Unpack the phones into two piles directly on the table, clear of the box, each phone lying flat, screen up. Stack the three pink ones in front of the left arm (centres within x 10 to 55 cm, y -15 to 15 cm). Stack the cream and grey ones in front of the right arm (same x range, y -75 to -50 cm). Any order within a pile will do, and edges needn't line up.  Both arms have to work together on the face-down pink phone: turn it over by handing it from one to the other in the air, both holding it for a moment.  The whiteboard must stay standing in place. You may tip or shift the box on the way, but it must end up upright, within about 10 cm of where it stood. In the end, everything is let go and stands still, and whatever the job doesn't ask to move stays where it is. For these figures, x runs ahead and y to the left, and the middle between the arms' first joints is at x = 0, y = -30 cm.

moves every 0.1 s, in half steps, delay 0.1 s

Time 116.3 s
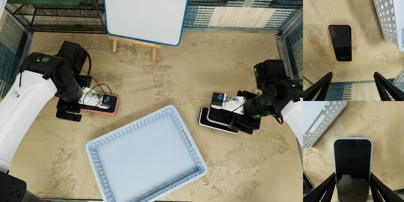C571 R567666291484599507530498595074 L442663300492600499486498401093

R486570507503490512490
R484586501499494512490
R484588505501496512490
R485570511503498512490
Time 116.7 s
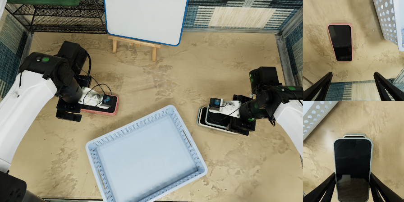C571 R567677291484598506526499597074 L442663300492600499486498401093

R485554513505498512490
R485534513505498512490
R484526507503500512490
R484516503501500512490
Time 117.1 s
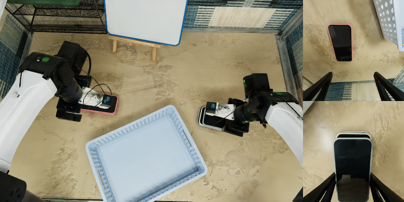C571 R567686292483598508525497597074 L442663300492600499486498401093

R486512499499500510490
R488512495497500508509
R490512493495500508500
R489512491493500508520
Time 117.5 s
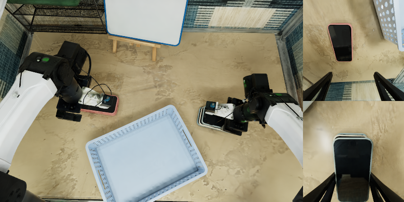C571 R566686293482598510525495597074 L442663300492600499486498401093

R489510491493500508520
R489484491494500506512
R491456491496500506500
R505416486
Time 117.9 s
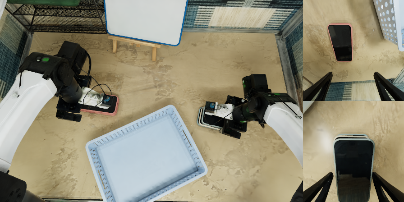C571 R565687292480598508525497597093 L442663300492600499486498401093

R519380483500504504500
R542360469500506504500
R555360452498508504500
R537406452494504504500
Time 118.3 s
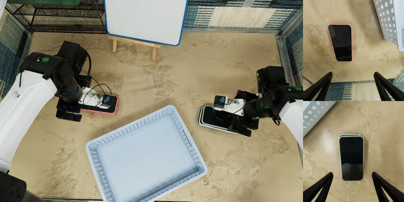C571 R570672293479597511529496596093 L442663300492600499486498401093

R511450455490498503500
R492478466490494503500
R489484479494494502500
R489484487
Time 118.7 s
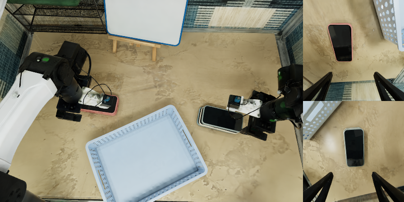C571 R575665288479597508531498595093 L442663300492600499486498401093

R490484493
R492484497
R494486498
R496488500
